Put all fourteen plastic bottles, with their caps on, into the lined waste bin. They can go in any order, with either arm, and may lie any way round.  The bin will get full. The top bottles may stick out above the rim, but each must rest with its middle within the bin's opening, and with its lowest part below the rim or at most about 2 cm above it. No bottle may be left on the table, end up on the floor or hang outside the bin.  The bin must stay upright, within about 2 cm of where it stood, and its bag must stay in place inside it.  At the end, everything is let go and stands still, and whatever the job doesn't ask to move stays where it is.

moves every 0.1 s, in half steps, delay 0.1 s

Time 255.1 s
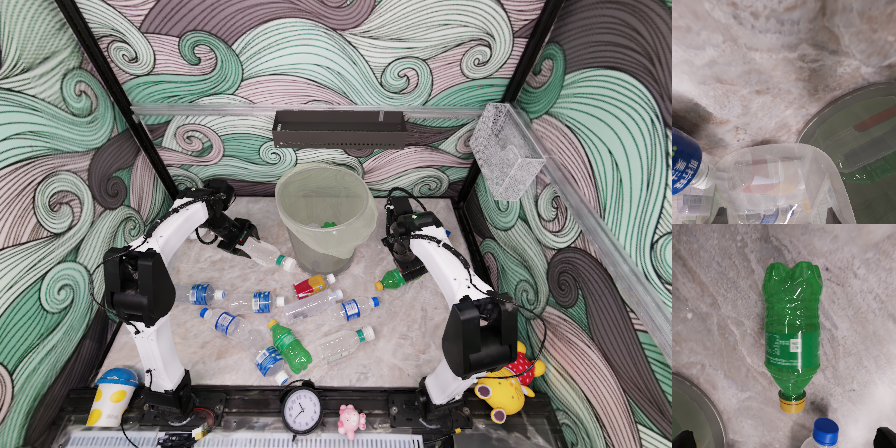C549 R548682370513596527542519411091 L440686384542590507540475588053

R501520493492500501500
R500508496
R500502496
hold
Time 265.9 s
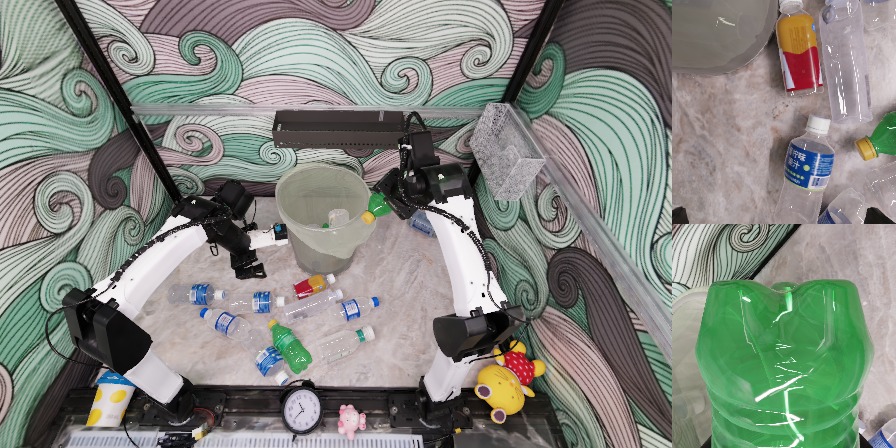C549 R531632388479576561569556454059 L451670362531594514524507403093

R467474509512490502500 L472532468495516509500
R473478507510492503500 L474522474496514506500
R475476508510492503500 L478516477498512505500
R477478507510492503500 L477522475496510506500
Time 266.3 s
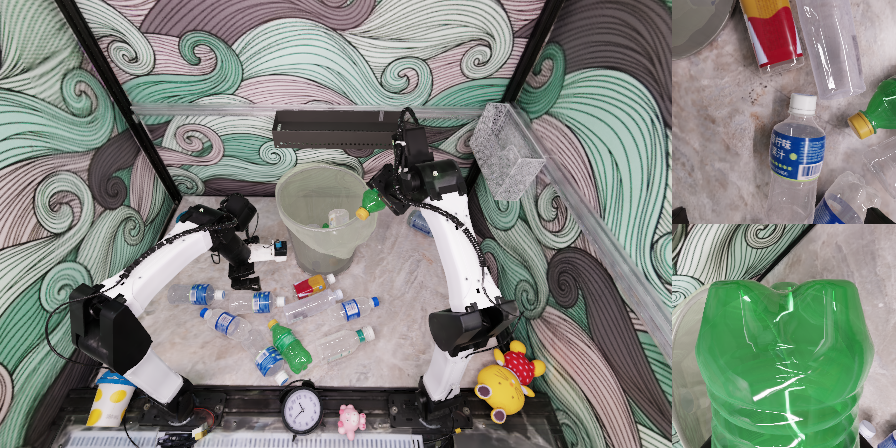C549 R527630390476574563570558458059 L448679358526596507513504401093

R479482506510492503500 L479520474495508504500
R479484502508494503500 L479514476495506504500
R480482504510494503500 L482510477494504502500
R480482504510494503500 L483508479494504502500
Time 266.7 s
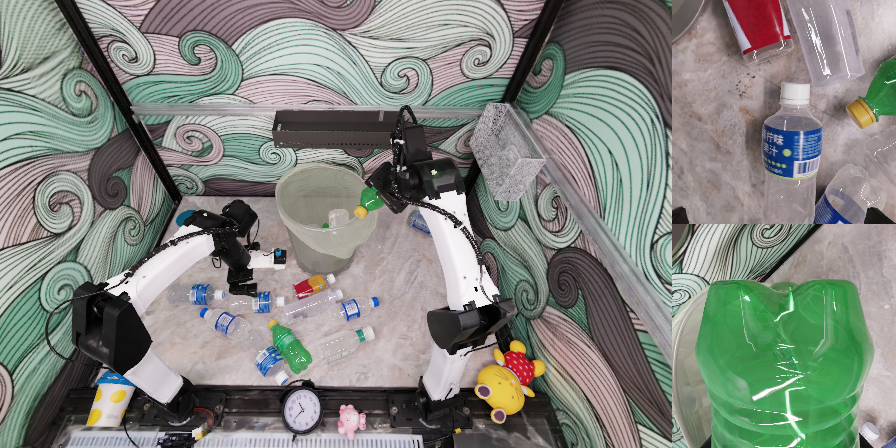C549 R526630390476574563570558459059 L447683356523597504509502400093

R481482506510494503500 L483508479494504502500
R480480508510494503500 L482510477494502502500
R480480508510494503500 L482510477493502503500
R481480508510494503500 L483506479494500502500
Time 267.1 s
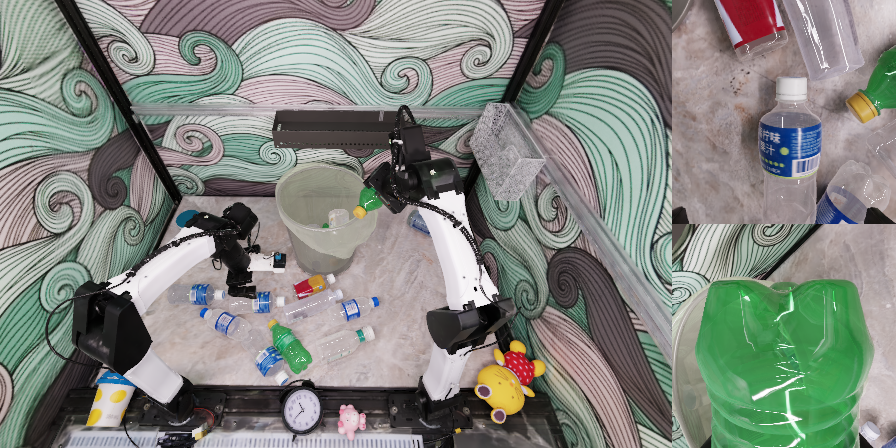C549 R525630391475574563571558460059 L446685356521598503505502400093

R484480504510494503500 L486498482
R486480502510496503500 L488498481494498500500
R486478502510496503500 L488496481493498499500
R486480503510496503500 L488496481493498499500
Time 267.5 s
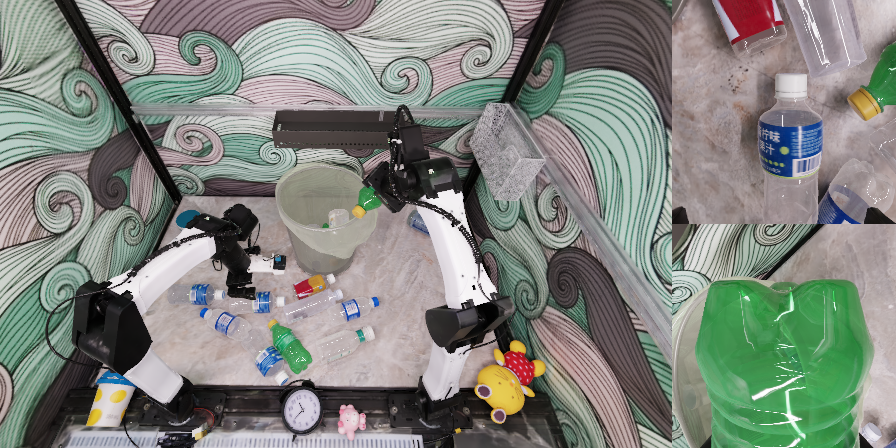C549 R524630391475574563571558460059 L445686356521598503504503400093

R488480503510496503500 L488496481493496499500
R493482503508498503500 L492496480493496499500
R496486500505498502500 L495494483
R499488498 L499492487
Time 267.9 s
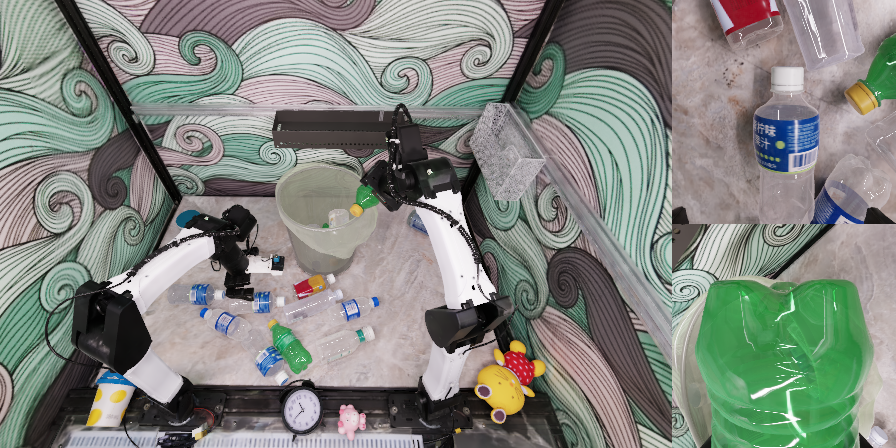C549 R523629392473572564571559463059 L444686355520598502505501400093

R500490496 L501490493
R500492496 L503494497
R501496497 L504498498
R501498497
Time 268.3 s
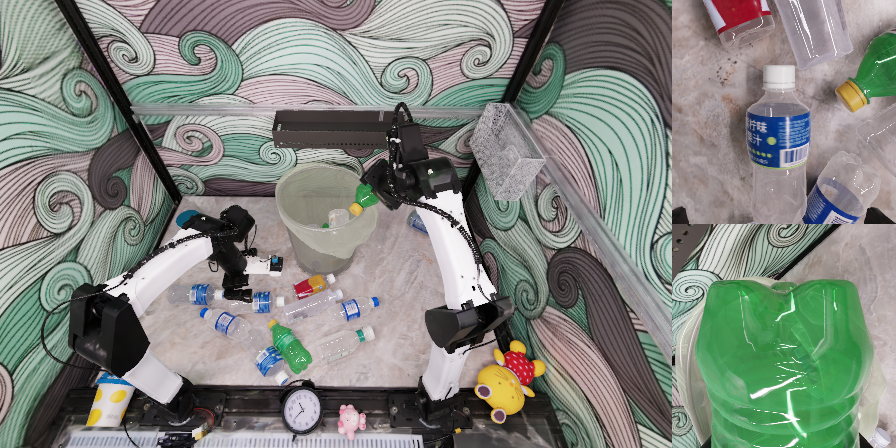C549 R523628392473571565571560464059 L444685353521598501505500400093

R503498497
R503498497
R503498497
hold
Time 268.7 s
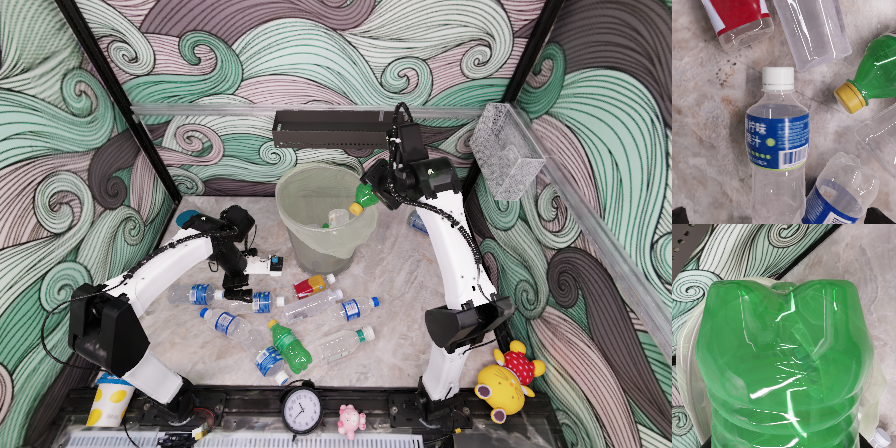C549 R523628392473571565571560464059 L444685353521598501505499400093

hold
hold
hold
hold
hold
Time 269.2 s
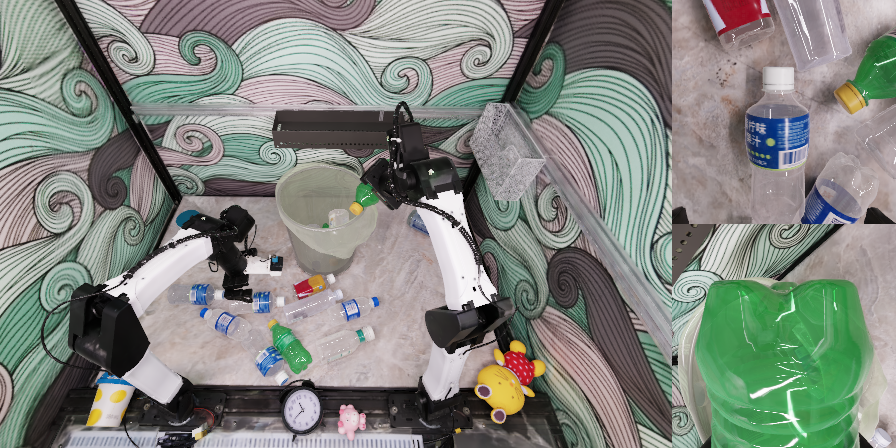C549 R523627391473571565571561464059 L444685353521598501506499400093

hold
hold
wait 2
R474502517504496500500 L502510499
R449500534510490498500 L504520500
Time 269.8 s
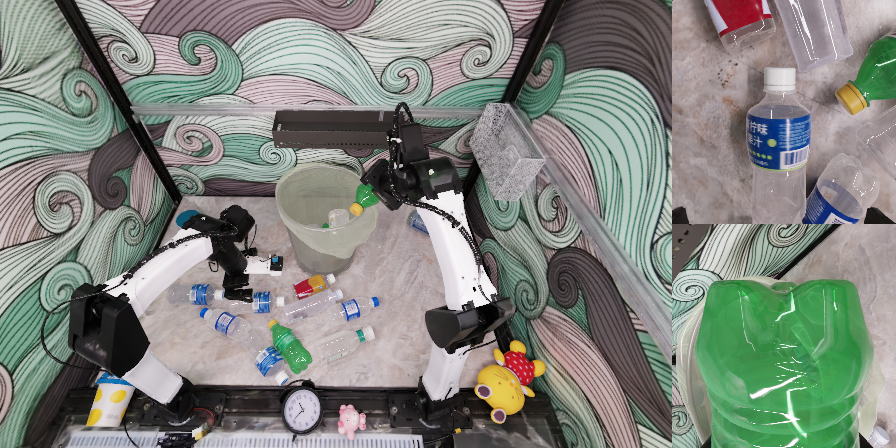C549 R523628391473571565571560464059 L444685354521598501506500400093

R425502550514486497500 L507528501
R431510554511486495500 L506522504
R434532561508488493500 L507524506
R437544562506488489500 L509528507
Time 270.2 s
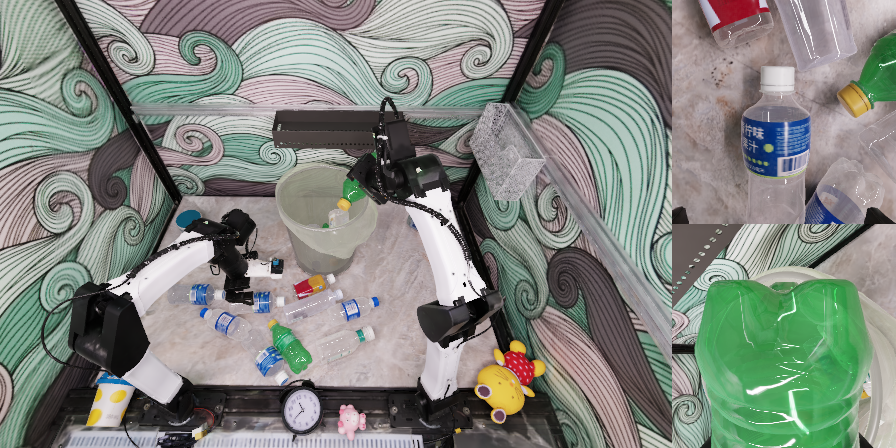C549 R513625394467567567574562473059 L444688353521598501507499400093

R427546564508486488500 L510532504
R422552564507484486500 L513532505
R424560561507484484500 L515536505
R430564557507484484500 L515536505
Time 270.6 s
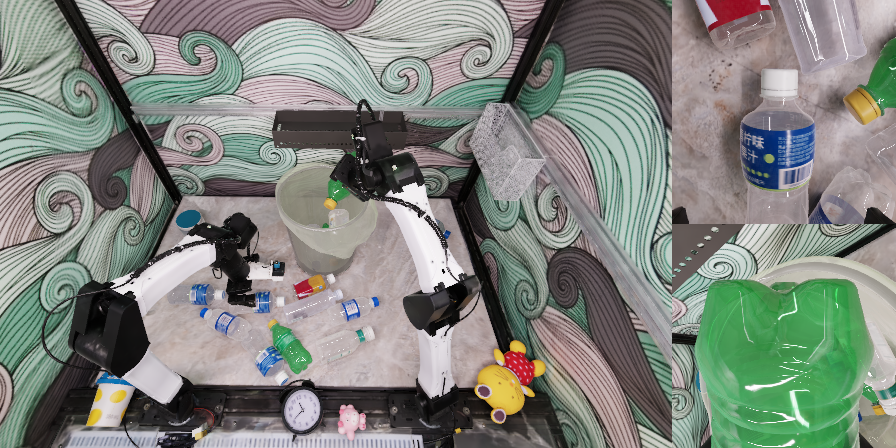C549 R502632402465567565579559482059 L445692353522598502507500400093

R434576551506484483500 L513540505
R438582545503482481500 L513540505
R438590545502482480500 L513542505
R450608536495480476500 L515542505
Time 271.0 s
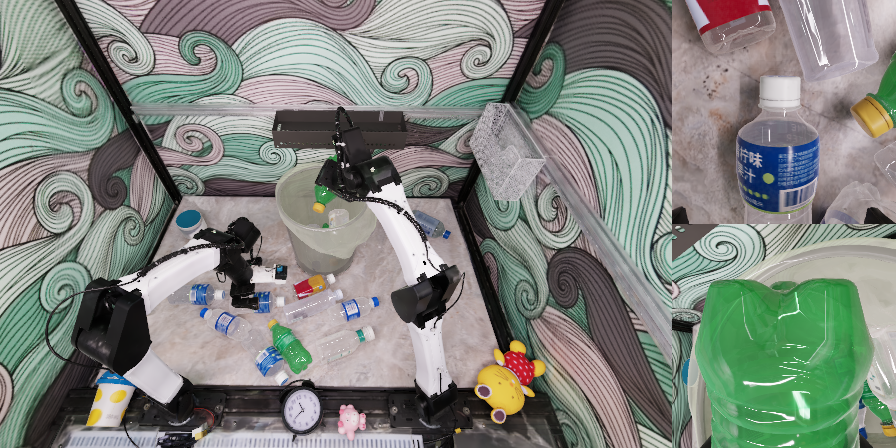C549 R494638406463568563584554491059 L446697354522598502507500400093

R461618527488482475500 L513542505
R472616516485482474500 L513540505
R478620509481484475500 L513540505
R478626505478486477500 L512540504
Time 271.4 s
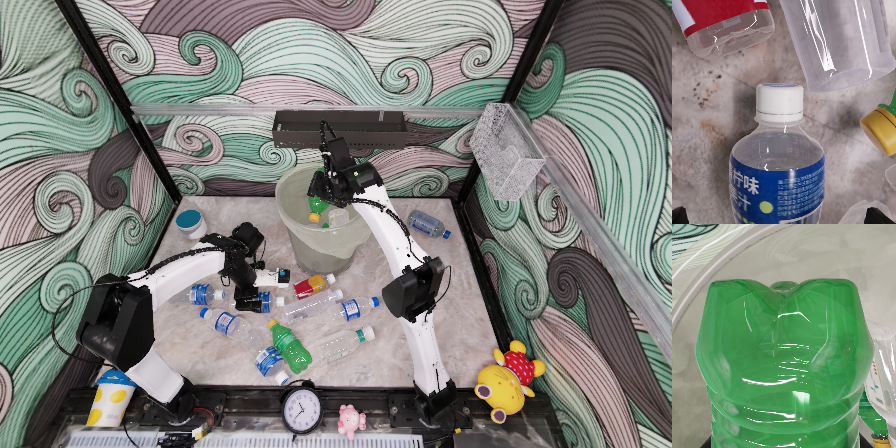C549 R489651408465574557589544497059 L447702354522598502507500400093

R480628499476488478500 L512540504
R477632496474490478500 L512538504
R476632495474492478500 L510536504
R476624495476494479500 L510534503
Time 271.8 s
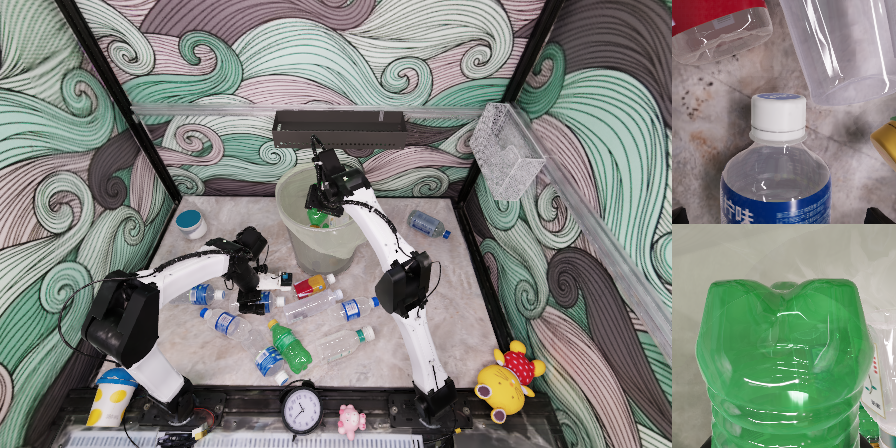C549 R486668408470583546594535498059 L448707354522598501507500400093

R484598493481496484500 L507528501
R491586495483498485500 L507524501
R497576497487500488500 L507522501
R497574497488500487500 L506524500
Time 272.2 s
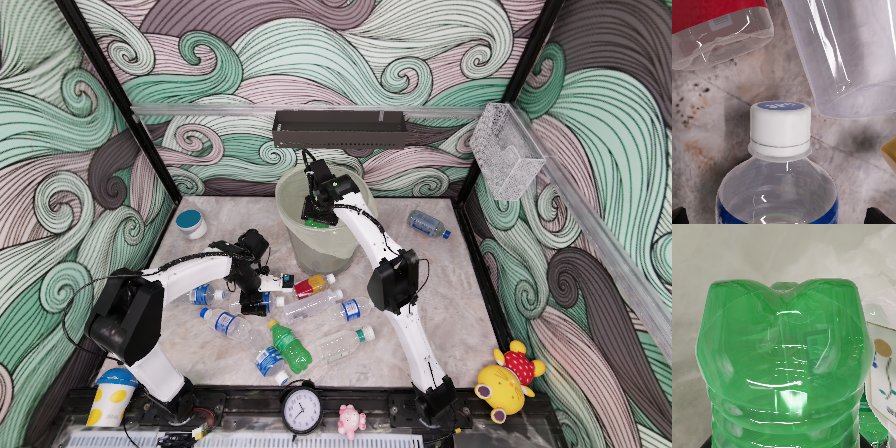C549 R484677408473587540595531498059 L448708354522597502507500400093

R496578495487500488500 L506524498
R495580498487500488500 L503522497
R495582498487500488500 L504520498
R497578497487500488500 L504518498
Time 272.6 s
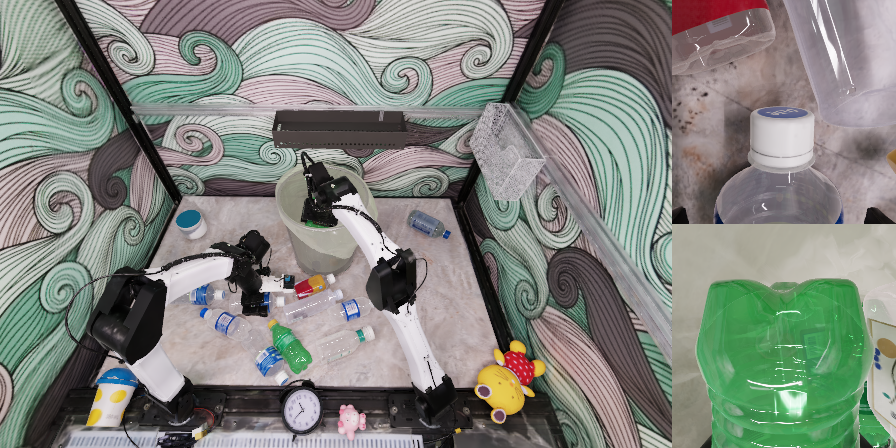C549 R484680407474589538596529498059 L449710354522597502507500400093

R497570497488500487500 L503520497
R496564495489500489500 L503518497
R496560495492500490514 L502520495497500503494
R498556494492500490514 L503522497497500503494
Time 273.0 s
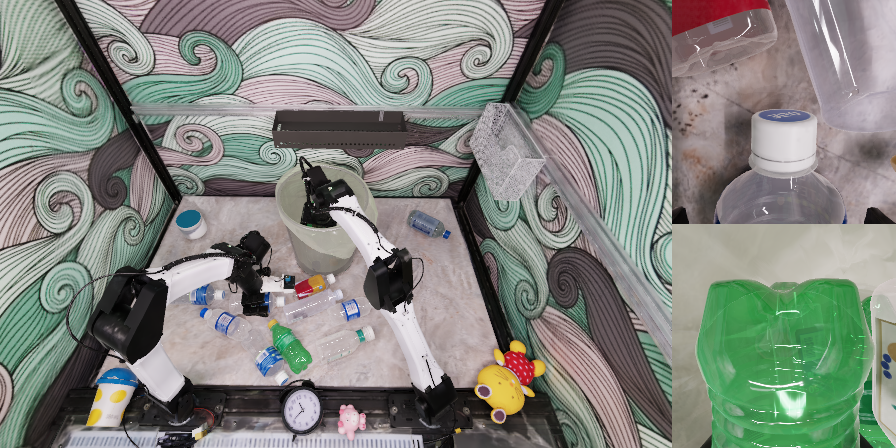C549 R483685408475590536596527497061 L449710355523597502507501400092

R500552494492500490510 L503522497497500503488
R498544496494500491500 L503518497498502505488
R498542496494502491500 L503516497498502505488
R498542496494502491500 L503514497498502505488
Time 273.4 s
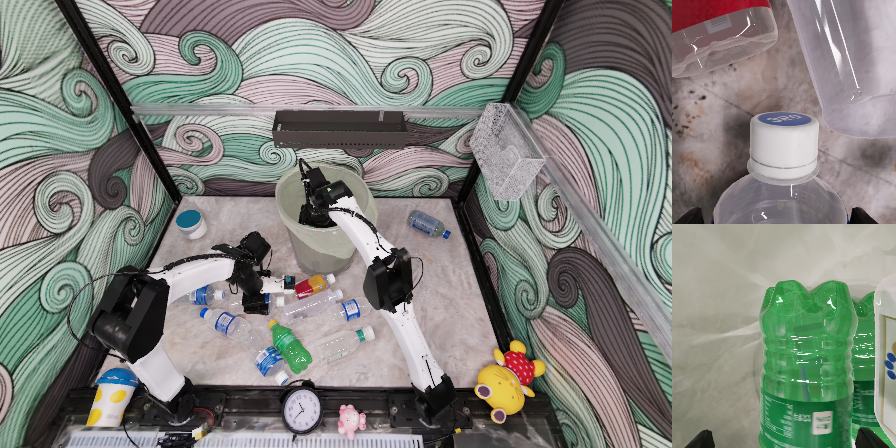C549 R483686407476591535596526497072 L450711354523597502507501400074

R498542496493502494500 L501514497498502505488
R501542497493502494500 L499514498498500505488
R501542497493502494500 L499512498498500505488
R501536497494502496500 L497512499497500503488
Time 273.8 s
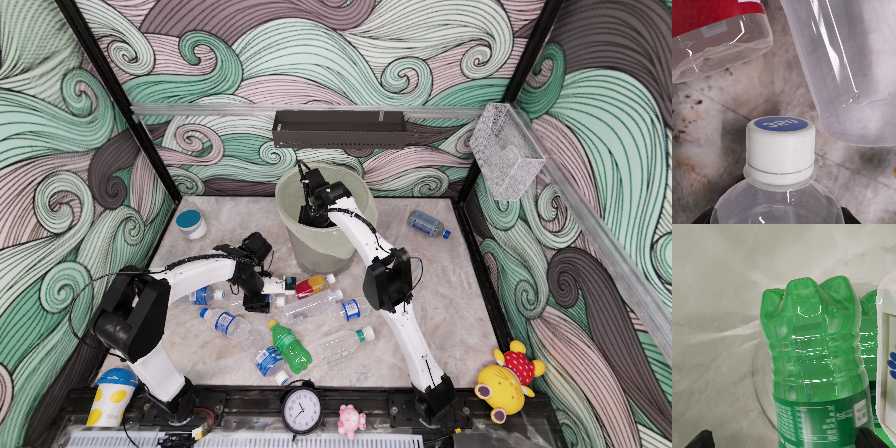C549 R483688407478591535597525497072 L450712354522597502507501400061

R499524498 L497510499497500503488
R497516497 L497510499499500503494
R494510496 L497510499499500503494
R494508496 L497510499499500503494
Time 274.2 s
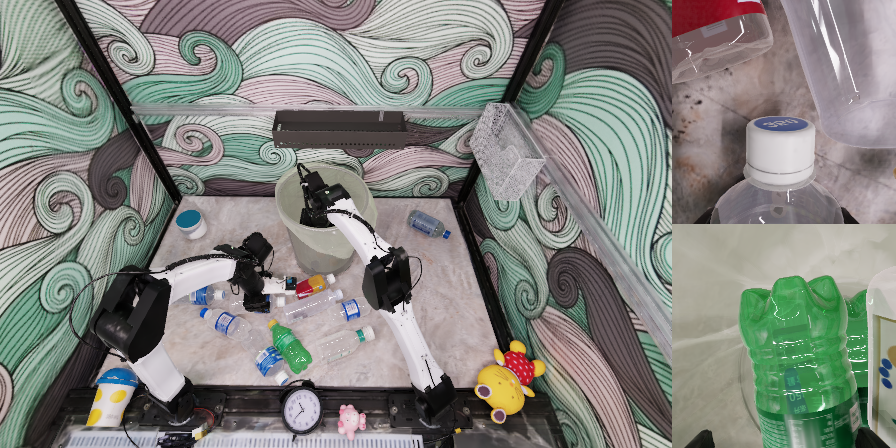C549 R484690408480592535597522496072 L450712354522598502507501400061

R494508496 L497510499499500503504
R494508496 L497510499
R494504496 L497510499
R496498495 L497510499
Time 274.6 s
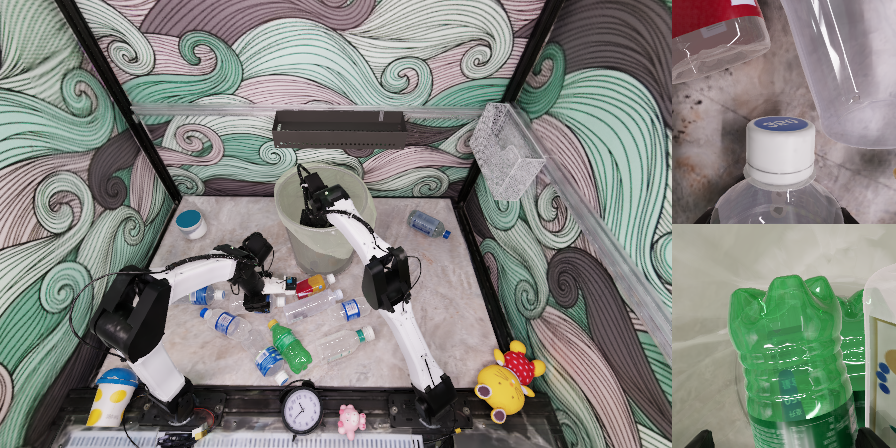C549 R484692408481592534597522496072 L450712354522598502507501400061

R496494495 L497510499
R497490497 L497510499
R503490501 L497510499
R506490504 L497510499
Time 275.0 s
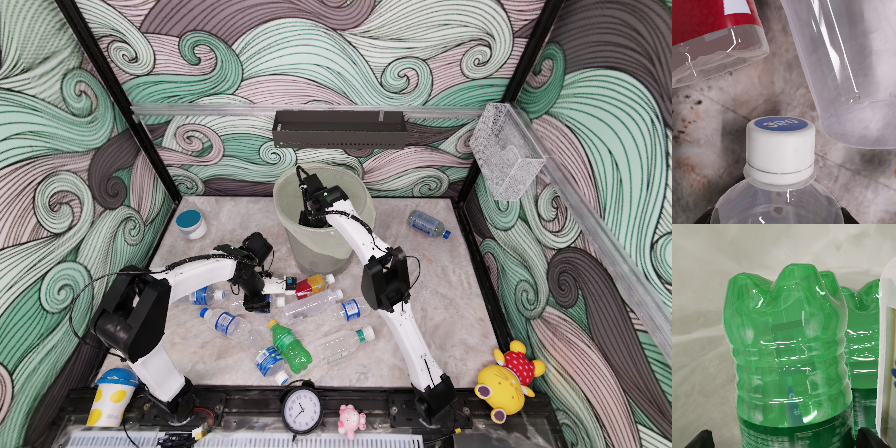C549 R482693406478592532597524496072 L450712354522598502507501400061

R509490505 L497510499
R509490505 L497510499
R511460506507498501500 L496498500
R512430508513496505500 L496486500
R510402513519490510500 L496476502
R503378514528486515500 L497466503500498500500
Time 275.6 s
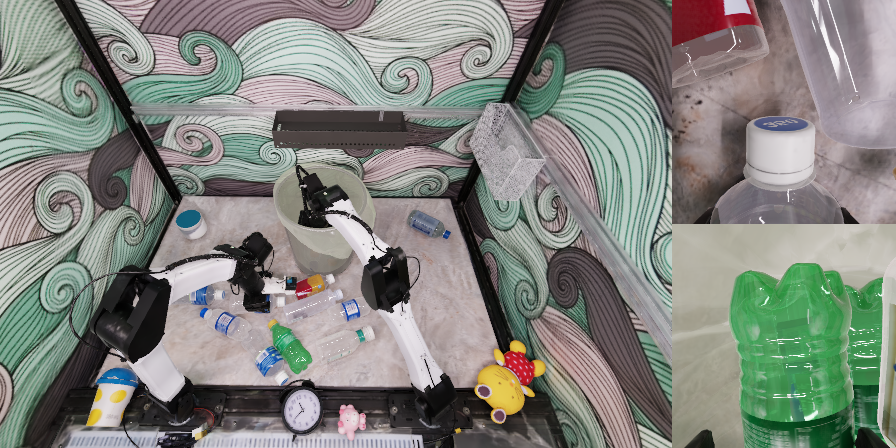C549 R482691406478592532597524498072 L450712354521598502507500400061

R502356516533482517500 L499456507
R507348517536480520500 L499446509502496495500
R507350517538478519500 L500438511504496494500
R506362515537478517500 L501434508505494491500
